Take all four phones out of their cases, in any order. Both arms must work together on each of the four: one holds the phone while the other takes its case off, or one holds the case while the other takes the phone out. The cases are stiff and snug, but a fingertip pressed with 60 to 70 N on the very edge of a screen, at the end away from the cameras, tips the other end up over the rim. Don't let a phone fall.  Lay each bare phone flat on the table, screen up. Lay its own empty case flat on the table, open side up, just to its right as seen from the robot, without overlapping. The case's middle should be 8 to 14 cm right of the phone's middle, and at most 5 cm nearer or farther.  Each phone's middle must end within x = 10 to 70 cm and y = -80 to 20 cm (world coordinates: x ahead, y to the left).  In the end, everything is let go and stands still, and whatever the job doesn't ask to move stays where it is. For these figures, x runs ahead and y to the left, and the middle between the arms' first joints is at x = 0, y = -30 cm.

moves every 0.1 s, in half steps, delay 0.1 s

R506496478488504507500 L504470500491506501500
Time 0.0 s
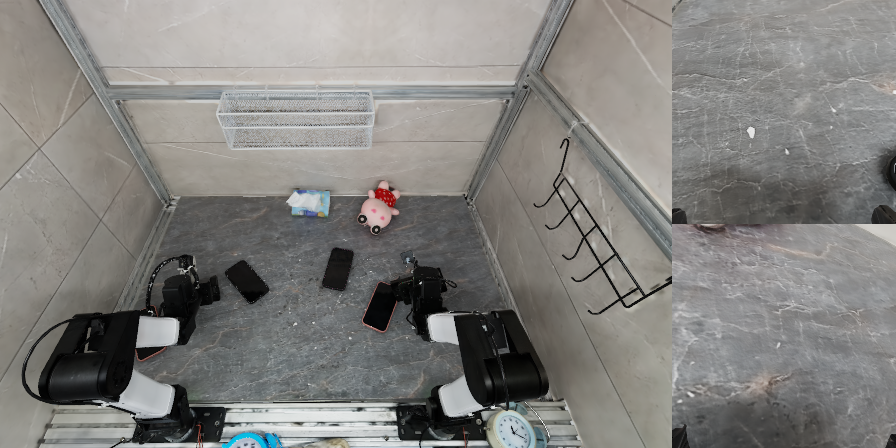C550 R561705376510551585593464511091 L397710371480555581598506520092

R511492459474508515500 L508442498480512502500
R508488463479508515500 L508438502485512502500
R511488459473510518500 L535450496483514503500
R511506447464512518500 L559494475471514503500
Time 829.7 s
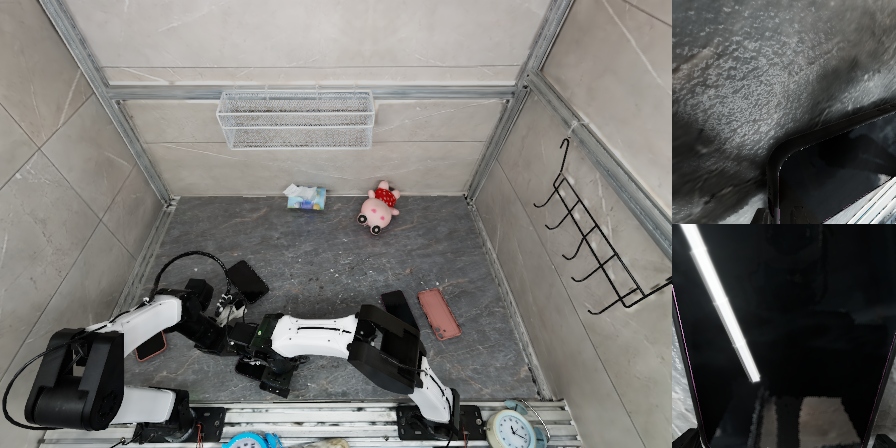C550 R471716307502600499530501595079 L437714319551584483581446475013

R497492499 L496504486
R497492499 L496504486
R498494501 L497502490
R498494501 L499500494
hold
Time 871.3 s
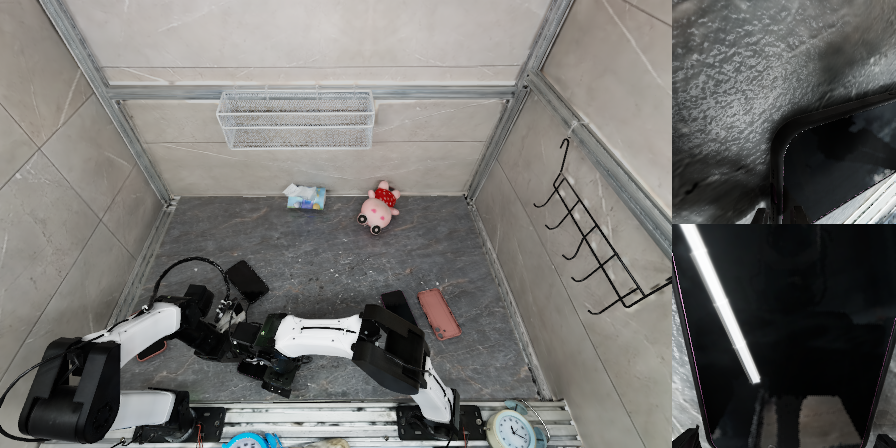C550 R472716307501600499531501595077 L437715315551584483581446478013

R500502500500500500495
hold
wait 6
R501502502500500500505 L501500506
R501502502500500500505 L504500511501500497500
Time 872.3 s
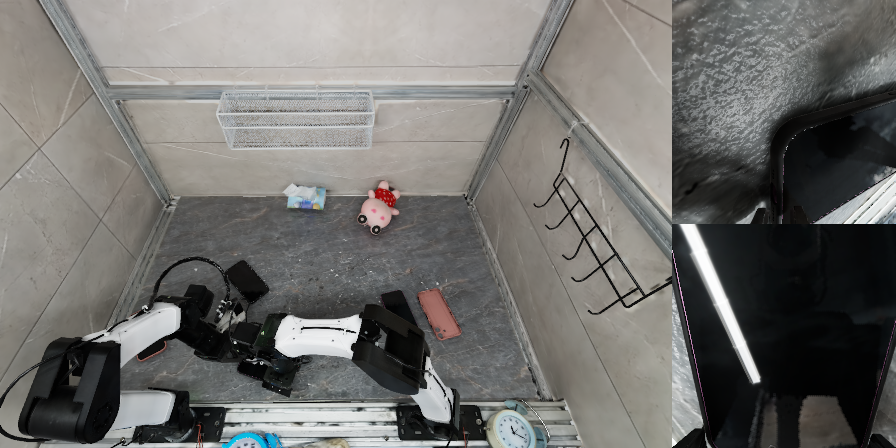C550 R472716307501600499531501595075 L437715315551584483581446478013

L504500514
R503498501 L506500515
R503494501501498497500 L510500513
R504492500 L510500513
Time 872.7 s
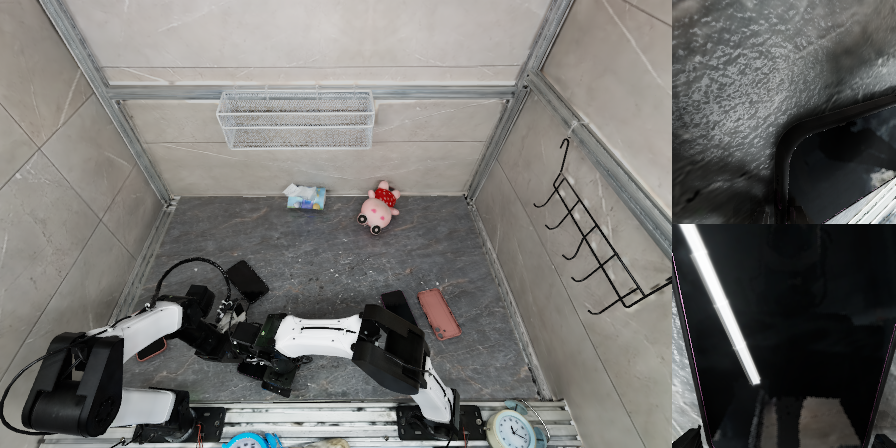C550 R472716307500600499531501595078 L437716315551584482581446478013

R503492501 L509500511
R500490500500498500493 L507500508
R500492500500498500493 L506498506
R500492500 L505498504
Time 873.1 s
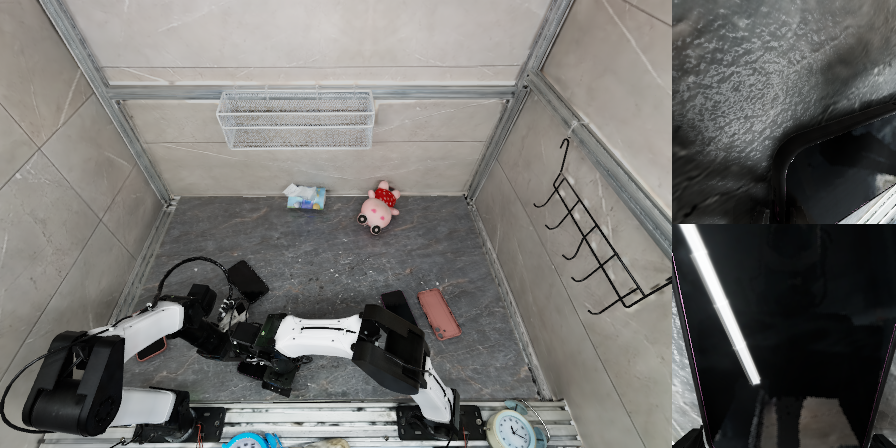C550 R472716307500600499531501595075 L438716316551584483581446477013

R501490502 L504498502
R500492500 L504498502
R500492500 L504498502
R501492502
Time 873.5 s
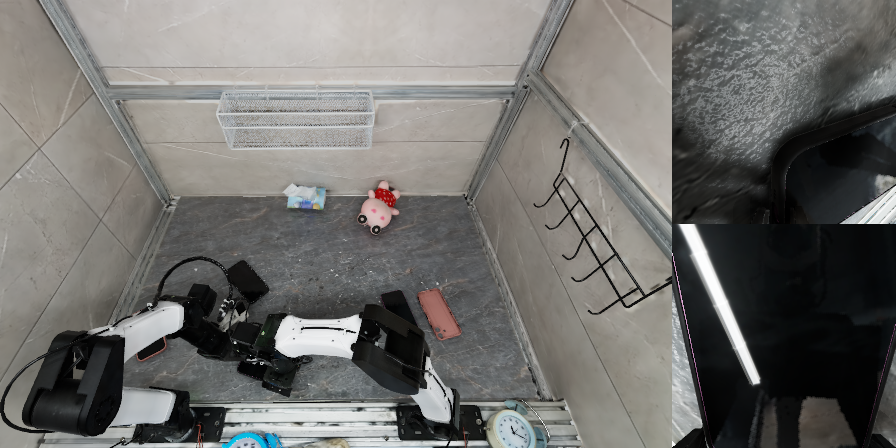C550 R472716307500600499531501595074 L438716316551584483581446478013

R500492500
R500492500
R500492500
R498494501
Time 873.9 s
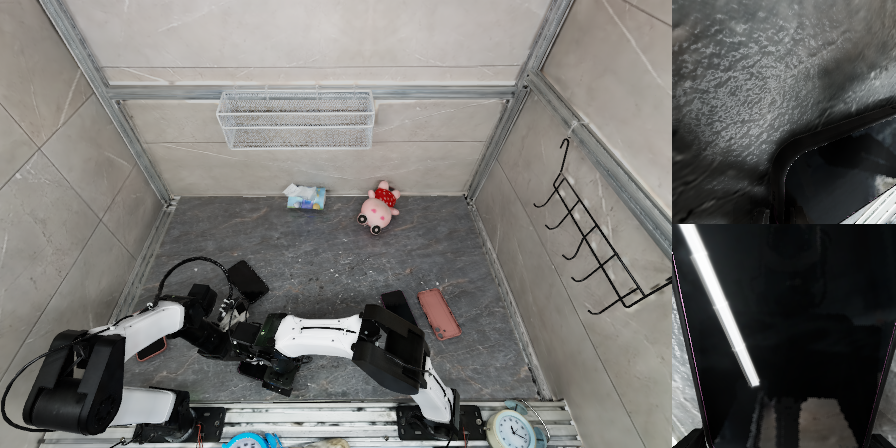C550 R472715307501600499530501595074 L439716316552584483581445478013

R498494501
R497496502
R497496502
R497496502
R497496502
R497496502
R497496502
R497496502
R497496502
R497496502
R497496502
R497498499
R497498499
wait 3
R498502501
R500506500
R500506500
R502506499
R500506500
R500506500
R500506500
R502506499
R502506499
R502506499
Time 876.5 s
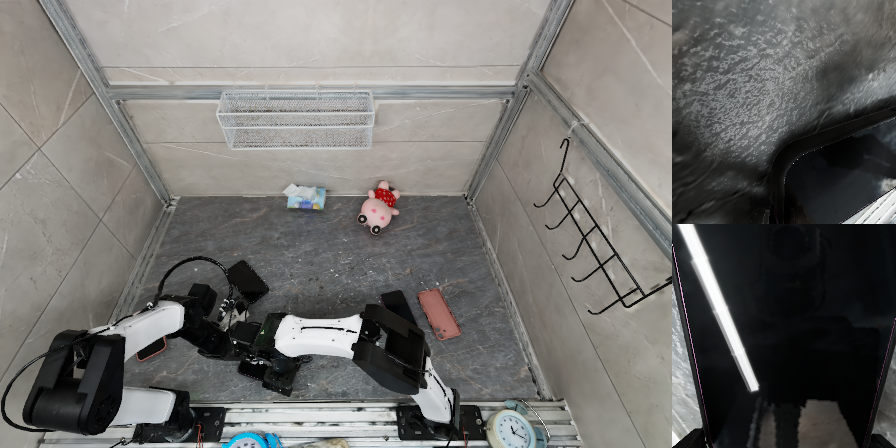C550 R472715307501600499530501595074 L439716317552584483581445478013

R503506501
R504506500
R504504500
R504504500
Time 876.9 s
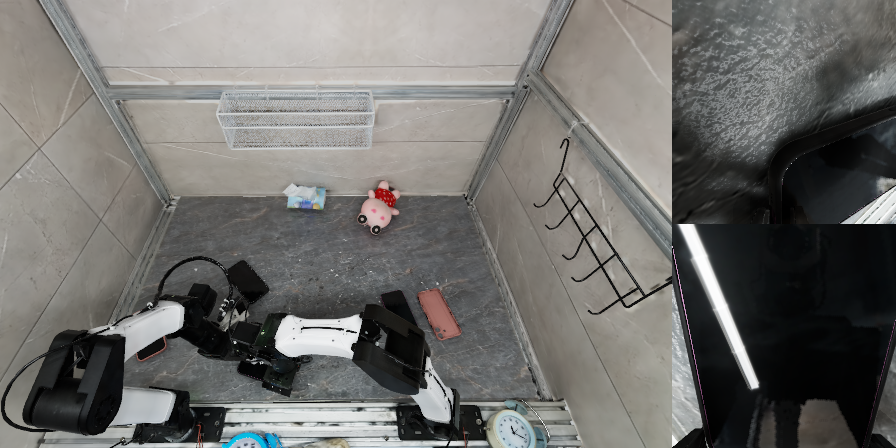C550 R472716307500600499530501595074 L439716317552584483581445478013

R504502500
hold
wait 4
R502500499501500497508
R502500499501500497508
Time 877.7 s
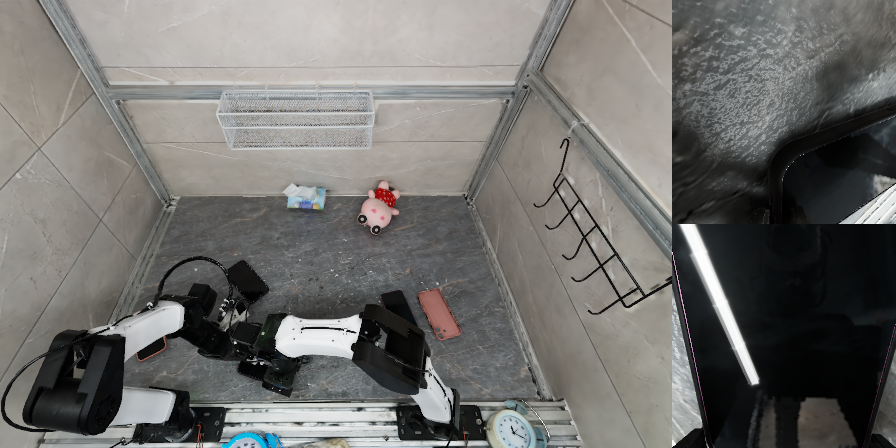C550 R472716307500600499530501595076 L439716317552584483581445478013

R500500500500500500506
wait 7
R500498500
R500494500
R500492500
R500490500
R500490500
R500490500
R498492501
R498492501
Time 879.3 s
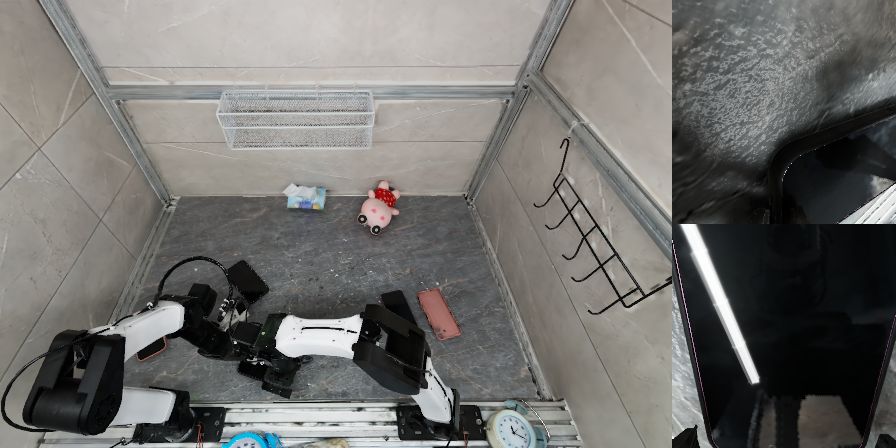C550 R472715307500600499530501595081 L439716317552584483581445478013

R498492501
R497494502
R496494500
hold
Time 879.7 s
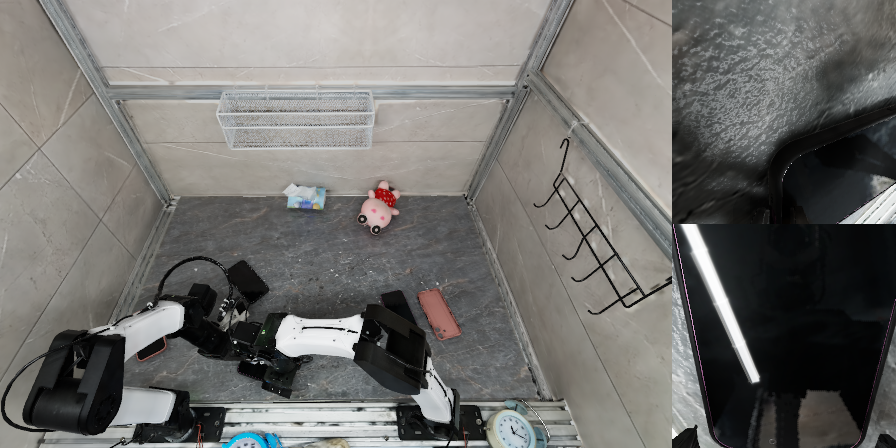C550 R472714307500600499530501595081 L439716317552584483581445478013

hold
hold
hold
R500500500500500500490
R500500500500500500490
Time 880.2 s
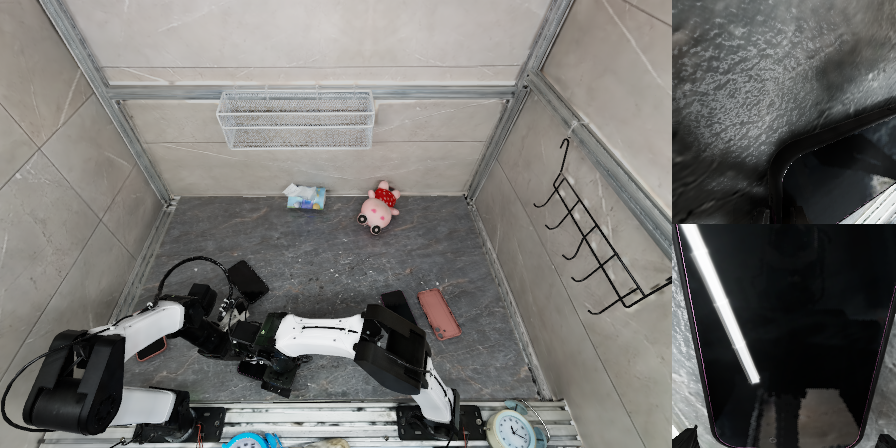C550 R472714307500600499530501595078 L439716317552584483581445478013

R500500500500500500494
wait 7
R500504500 L499500498
R500506500 L498500497
R500508500 L500500496
R500510500 L500500496
R500512500 L500500496
R500514500 L498500497
R506518499500500496500 L500500496
R512524497499500494500 L500500496
R514528496498500492500 L500500496
R516530495497500490500 L500500496
R518530494497500490500 L500500496
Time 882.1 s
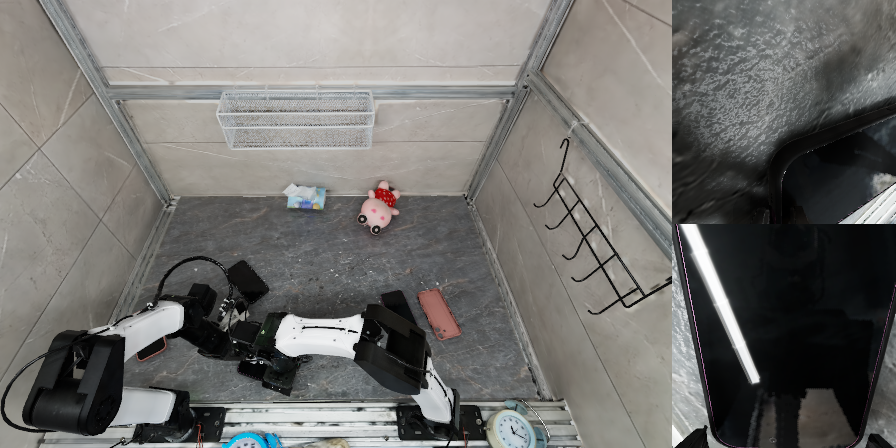C550 R472714307500600499530501595072 L439716317552584484581445478013

R516530495497500490500 L499502494
R514530496497500490500 L499502494
R514530496498500492500 L499502494
R514530496498500492500 L500502496
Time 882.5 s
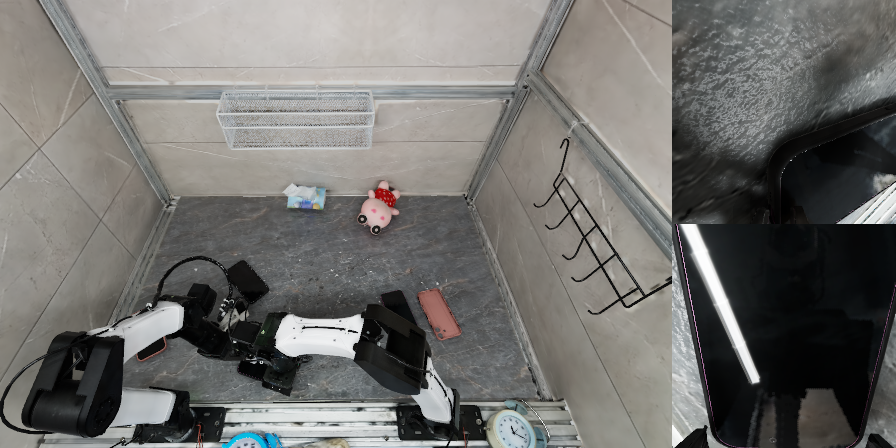C550 R472714307500600499530501595072 L439716316552584484581445478013

R514530496498500492500
R512528497498500492500
R510522497499500494500
R510522497499500494500
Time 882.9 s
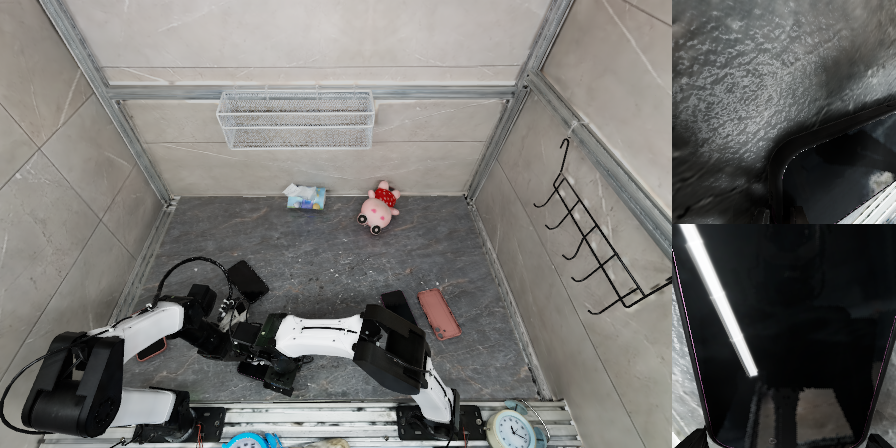C550 R473715307502600498530501595072 L439716316552584483581445478013

R510520497499500494500
R508520498499500494500
R508520498499500494500 L501502497498502501500
R510520497499500494500 L501504495
R510520497499500494500 L501506495496502500500
R510520497499500494500 L500508493494502501500
R510520497499500494500 L502510492494502501500
R510520497499500494500 L503510489492502502500
R510520497499500494500 L501512481491504501500
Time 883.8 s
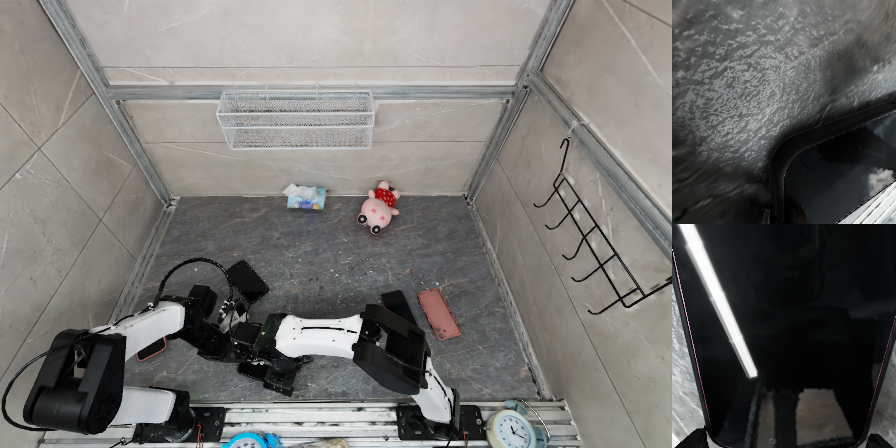C550 R473715307502600499530501595072 L439716315552583482581445478013

R510520497499500494500 L501516474488504503500
R510520497499500494500 L500518477489504502500
R510520497499500494500 L500520479490502503500
R510520497499500494500 L497526483494504506500
R510520497499500494500 L496530486497504506500
R510520497499500494500 L496536489500504507500
R510520497499500494500 L494540490501506509500
R510520497499500494500 L493544492502506511500
R510520497499500494500 L494546497503506510500
R510520497499500494500 L494544497504506511500
R510520497499500494500 L493542500506506510500
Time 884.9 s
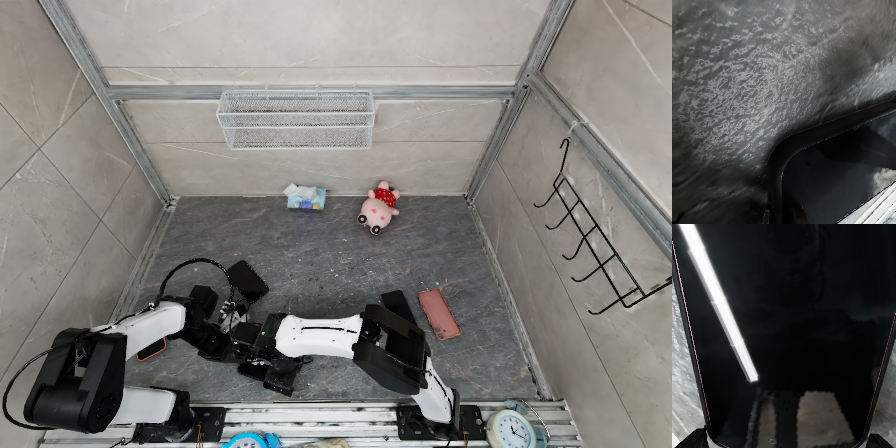C550 R473715307502600499530501595072 L439717315552583481581445478013

R510520497499500494500 L494542501506506510500
R510520497499500494500 L494542501506506510500
R510520497499500494500 L494542501506506510500
R510520497499500494500 L494542501506506510500
R510520497499500494500 L494542501506506510500
R510520497499500494500 L494542501506506510500
R510520497499500494500 L494542501506506510493
R510520497499500494500 L494542501506506510493
R510520497499500494500 L489544497504508511500
R510520497499500494500 L490544494503506512500
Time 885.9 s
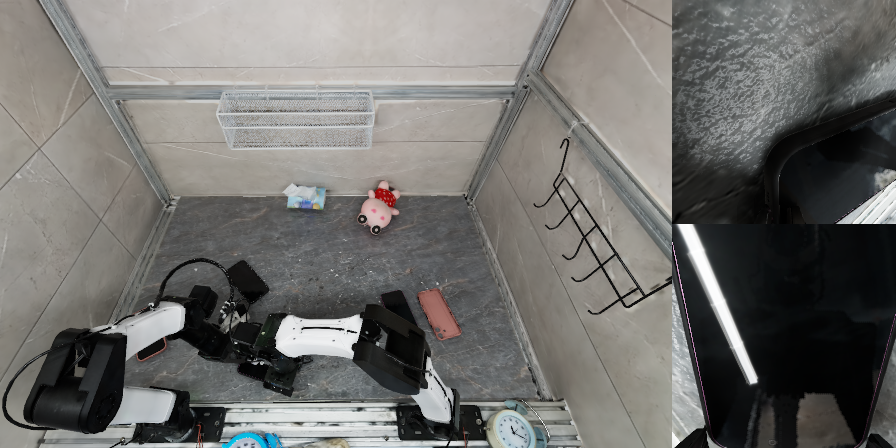C550 R473715307502600499530501595072 L439717315552583481580444478010

R510520497499500494500 L490538499504506511500
R510520497499500494500 L489540497504506511491
R510520497499500494500 L489540497504506511491
R510520497499500494500 L489540497504506511492
R510520497499500494500 L489540497504506511492
R510520497499500494500 L489540497504506511492
R510522497499500494500 L489540497504506511492
R510520497499500494500 L489540497504506511492
R510520497499500494500 L489540497504506511492
R510520497499500494500 L489542497504506511504
R510520497499500494500 L489544497505506513500
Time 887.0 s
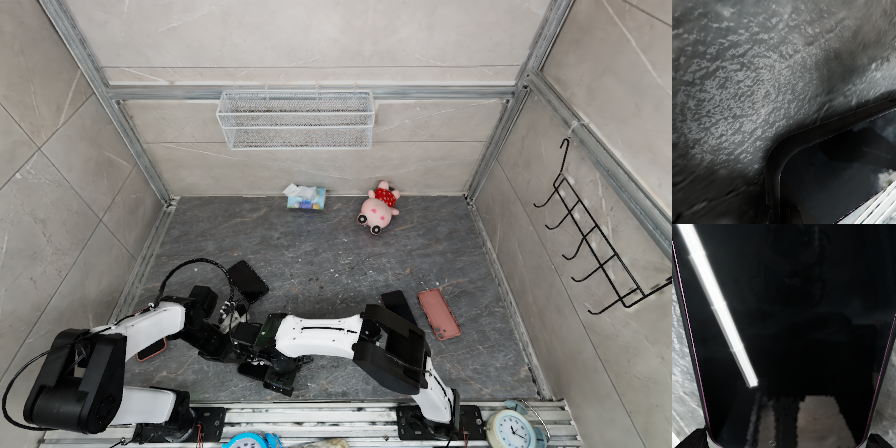C550 R473715307502600499530501595072 L439717315552583482580445477009

R510522497499500494500 L487546498505506513500
R510520497499500494500 L487548498506508515490
R510522497499500494500 L489546502506508515492
R510520497499500494500 L489546502505506513504
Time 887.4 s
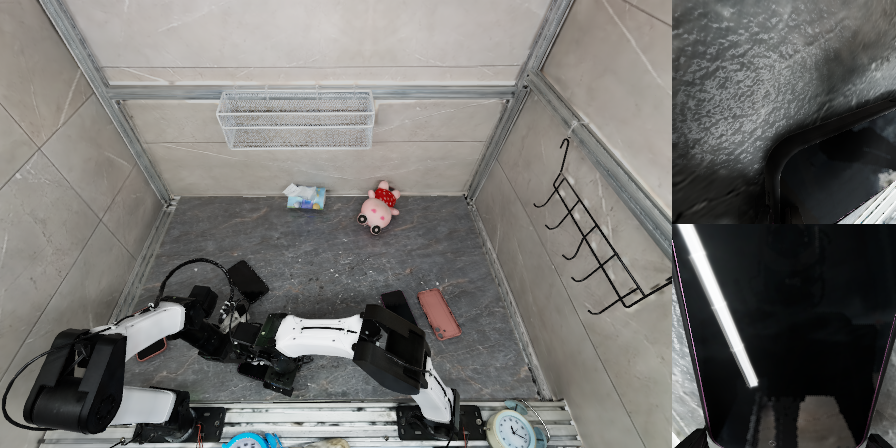C550 R473715307502600499530501595072 L439717315552583482580445477009

R510520497499500494500 L489546502505506513500
R510522497499500494500 L489546502505506513500
R510522497499500494500 L489546502505506513500
R510520497499500494500 L489546502505506513500
R510520497499500494500 L489546502505506513490
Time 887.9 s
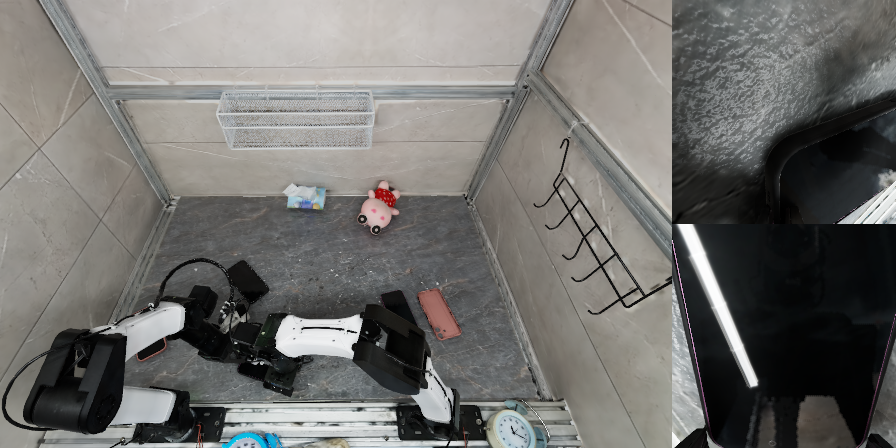C550 R473715307502600499530501595072 L439717315552583482580445477009

R510520497499500494500 L489546502505506513504
R510522497499500494500 L489546502505506513500
R510522497499500494500 L489546502505506513500
R510522497499500494500 L489546502505506513500
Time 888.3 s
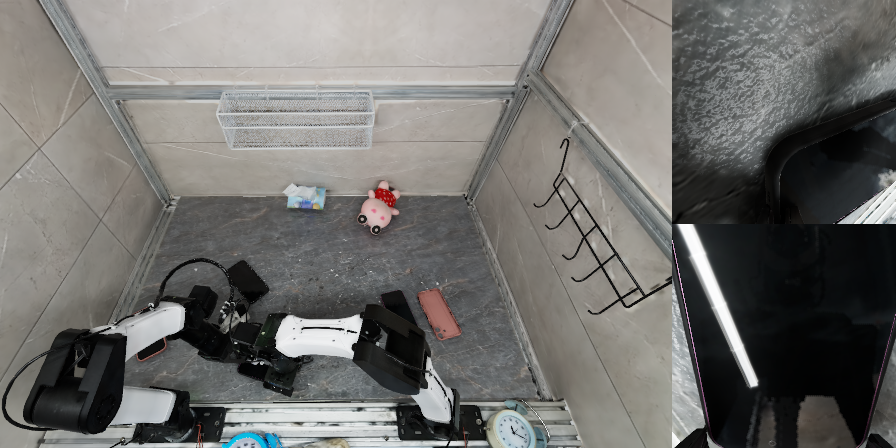C550 R473715307502600499530501595072 L439717315552583482580445477009

R510522497499500494500 L489546502505506513500
R510522497499500494500 L489546502505506513500
R510522497499500494500 L489546502505506513500
R510520497499500494500 L489546502505506513500
R510520497499500494500 L489546502505506513500
R510522497499500494500 L489546502505506513500
R510520497499500494500 L489546502505506513500
R510520497499500494500 L489546502505506513500
R510522497499500494500 L489546502505506513500
R510522497499500494500 L489546502505506513500
R510520497499500494500 L489546502505506513500
R510522497499500494500 L489546502505506513500
R510522497499500494500 L489546502505506513500
R510520497499500494500 L489546502505506513500
R510522497499500494500 L489546502505506513500
R510520497499500494500 L489546502505506513500
R510522497499500494500 L489546502505506513500
R510522497499500494500 L489546502505506513500
R510522497499500494500 L489546502505506513500
R510522497499500494500 L489546502505506513500
R510522497499500494500 L489546502505506513500
R510522497499500494500 L489546502505506513500
R510522497499500494500 L489546502505506513500
R510522497499500494500 L489546502505506513500
R510522497499500494500 L489546502505506513500
R510522497499500494500 L489546502505506513500
R510522497499500494500 L489546502505506513500
R510522497499500494500 L489546502505506513500
R510522497499500494500 L489546502505506513500
R510522497499500494500 L489546502505506513500
R510520497499500494500 L489546502505506513500
R510520497499500494500 L489546502505506513500
R510520497499500494500 L489546502505506513500
R510522497499500494500 L489546502505506513500
R510522497499500494500 L489546502505506513500
R510522497499500494500 L489546502505506513500
R510522497499500494500 L489546502505506513500
R510522497499500494500 L489546502505506513500
R510520497499500494500 L489546502505506513500
R510522497499500494500 L489546502505506513500
R510522497499500494500 L489546502505506513500
R510522497499500494500 L489546502505506513500
R510520497499500494500 L489546502505506513500
R510522497499500494500 L489546502505506513500
R510522497499500494500 L489546502505506513500
R510522497499500494500 L489546502505506513500
R510522497499500494500 L489546502505506513500
R510522497499500494500 L489546502505506513500
R510522497499500494500 L489546502505506513500
R510520497499500494500 L489546502505506513500
R510522497499500494500 L489546502505506513500
R510522497499500494500 L489546502505506513500
R510522497499500494500 L489546502505506513500
R510520497499500494500 L489546502505506513500
R510520497499500494500 L489546502505506513500
R510520497499500494500 L489546502505506513500
R510522497499500494500 L489546502505506513500
R510522497499500494500 L489546502505506513500
R510520497499500494500 L489546502505506513500
R510520497499500494500 L489546502505506513500
R510522497499500494500 L489546502505506513500
R510522497499500494500 L489546502505506513500
R510522497499500494500 L491544501505506513500
R510522497499500494500 L491542501505506513500
R510522497499500494500 L491542501504506511500
R510520497499500494500 L491540501504504511500
R510522497499500494500 L490542499504506511500
R510522497499500494500 L490542499504506511500
R510520497499500494500 L490542499504506511500
R510520497499500494500 L490542499504506511500
R510522497499500494500 L490542499504506511500
R510520497499500494500 L490542499504506511500
R510520497499500494500 L490542499504506511500
R510520497499500494500 L490542499504506511500
R510522497499500494500 L490542499504506511500
R510522497499500494500 L489542497503506512500
R510520497499500494500 L489542497503506512500
R510520497499500494500 L489542497503506512500
R510522497499500494500 L490544494503506512500
R510522497499500494500 L488544495503506512500
R510520497499500494500 L488544495503506512500
R510520497499500494500 L489542497503506512500
R510522497499500494500 L489544497503506512500
R510522497499500494500 L489544497503506512500
R510520497499500494500 L490544494503504512500
R510520497499500494500 L488544495503504512500
R510522497499500494500 L489544497503506512500
R510522497499500494500 L490542499505506513500
R510522497499500494500 L490542499504506511500
R510520497499500494500 L489542497503504512490
R510522497499500494500 L490542499504504511493
R510522497499500494500 L490542499503506512493
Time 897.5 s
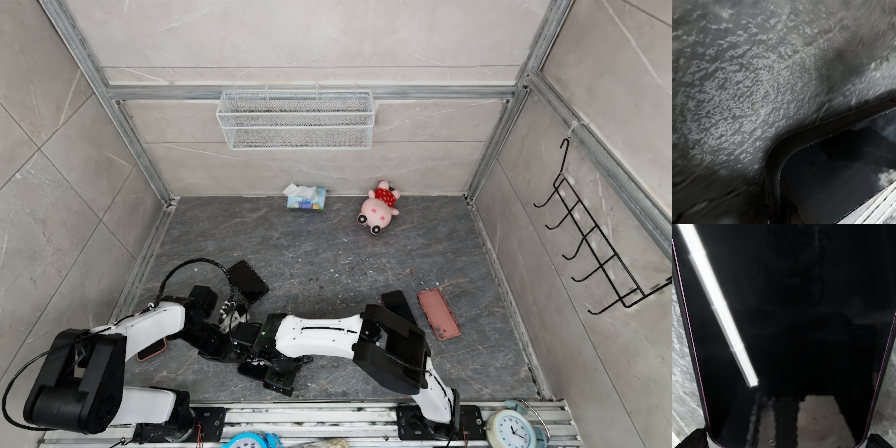C550 R473715307502600499530501595072 L439717315552583482580445476007

R510522497499500494500 L490542499504506511493
R510522497499500494500 L490542499504504511493
R510520497499500494500 L490544494503504512493
R510522497499500494500 L490542499504504511493
R510522497499500494500 L491542501504504511494
R510522497499500494500 L491542501504504511494
R510522497499500494500 L491542501504504511494
R510522497499500494500 L491542501504504511494
R510522497499500494500 L491542501504504511494
R510522497499500494500 L491542501504504511494
R510522497499500494500 L491542501504504511494
R510522497499500494500 L491542501504504511494
R510522497499500494500 L491542501504504511494
R510522497499500494500 L491542501504504511494
R510522497499500494500 L491542501504504511494
R510522497499500494500 L491542501504504511494
R510522497499500494500 L491542501504504511494
R510522497499500494500 L491542501504504511494
R510522497499500494500 L491542501504504511495
R510522497499500494500 L491542501504504511495
R518534494497500490500 L491542501504504511495
R524552493496500486500 L491542501504504511495
R530566492495500484500 L491542501504504511495
R533578490494500482500 L491542501504504511495
R538586489494500482500 L491542501504504511495
R535592489496500481500 L491542501504504511495
R536594490495500480500 L491542501504506511495
R538598489494500478500 L491542501504506511495
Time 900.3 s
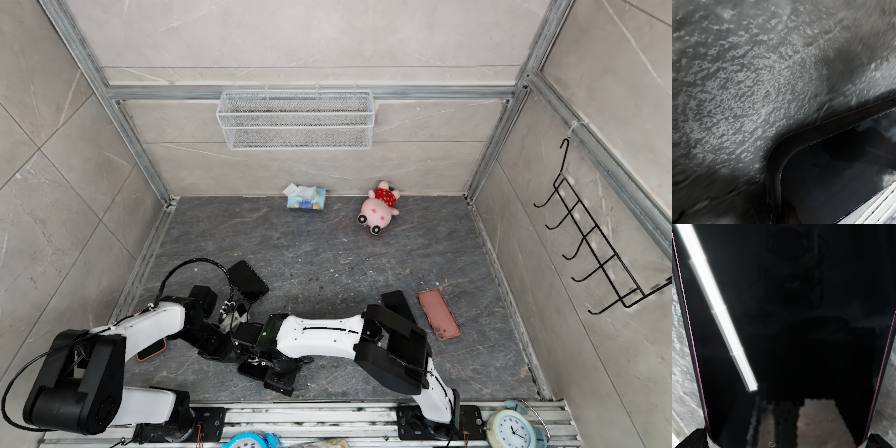C550 R473715307501600499530501595072 L439717315552583482580445476007

R538604489494500478500 L490542499504504511495
R538610489495500480500 L490542499503504512495
R538612489495500480500 L490542499503506512495
R535608489495500480500 L490542499504506511495
R536606490495500480500 L491544496503506512495
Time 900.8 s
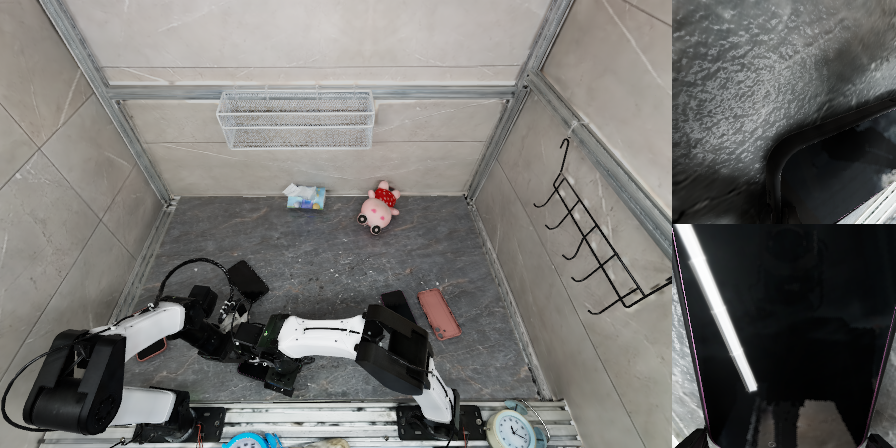C550 R473715307500600499530501595072 L439717315552583482580445477007

R536606490495500480500 L491544496503506512495
R536606490495500480500 L490544499503506512495
R535606489495500480500 L491544496503506512495
R535606489495500480500 L491544496503506512495
R535604489495500480492 L490544494503506512495
R536604490495500480492 L491544496503506512495
R538600489495500480494 L491544496503506512495
R541612487493500476495 L492544498503506512495
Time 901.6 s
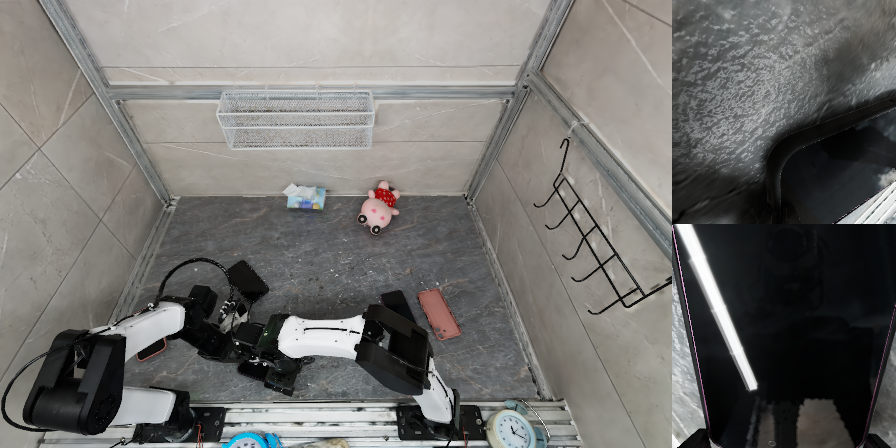C550 R473715307499600499530501595070 L439717315552584482580445477006

R536600490494500478495 L491544496503506512495
R538600489494500478495 L491544496503506512495
R538602489494500478505 L491544496503506512495
R537602488494500478500 L491544496503506512495
R538602489494500478500 L492544498503506512495
R538602489494500478500 L491544496503506512495
R538604489494500478500 L491544496503506512495
R538604489494500478500 L491544496503506512495
R538604489494500478500 L492544498503506512495
R538604489494500478500 L491544496503506512495
R538606489494500478500 L491544496503506512495
R538606489494500478500 L491544496503506512495
R500500500500500500500 L491544496503506512495
L491544496503506512495
R506512499 L491544496503506512495
R508514498 L492544498504506511495
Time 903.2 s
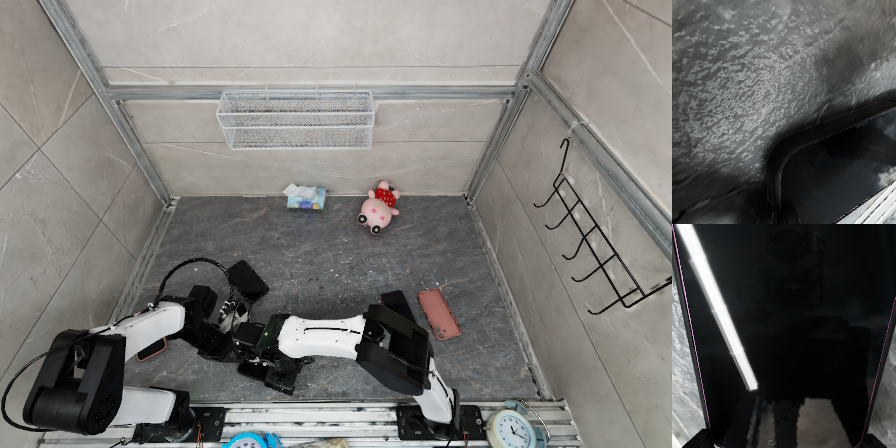C550 R473715307499600499530501595066 L439716315552584482580445477006

R508514498 L492544498504506511495
R508516498 L490544499504506511495
R508516498 L491542501504506511496
R508516498 L491542501504506511496
R508516498 L490542499504506511496
R508516498 L492544498504506511496
R508516498 L492544498503506512496
R508516498 L490542499504506511496
R508516498 L490542499504504511505
R508516498 L491544496503506512500
R508516498 L490542499504506511500
R508516498 L491542501504506511500
R508516498 L492544498504504511500
R508516498 L492544498504504511500
R508516498 L490542499504504511500
R508516498 L491542501504504511500
R508516498 L491542501504506511500
R508516498 L491542501504506511500
R508516498 L491542501504504511500
R508516498 L492544498503504512500
R508516498 L492544498503504512500
R508516498 L491542501504504511500
R508512498499500494500 L493530500503502505490
R508508498498500492500 L497518502502500499495
R508506498498500492523 L498504501502502499514
R506502499499500494523 L499494498498502501509
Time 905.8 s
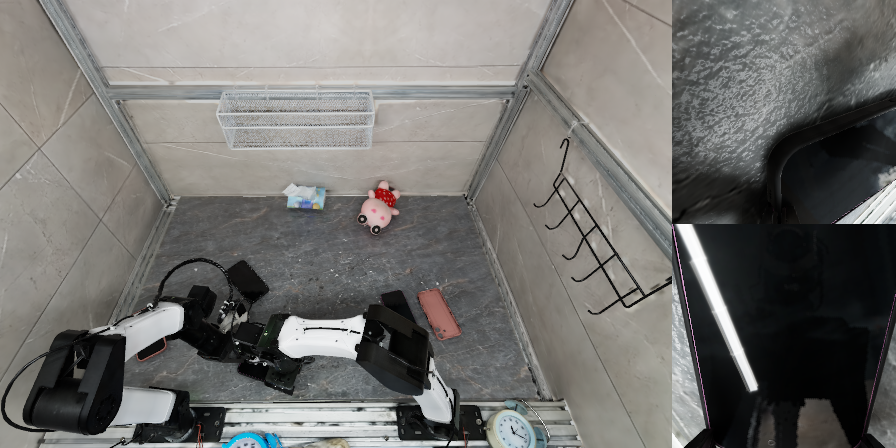C550 R473715307500600499530501595075 L439716315553583482580444477007

R501502502500500496513 L500496496499504503507
R495498503 L499494498
R487494505 L497484502
R482494508 L494474506
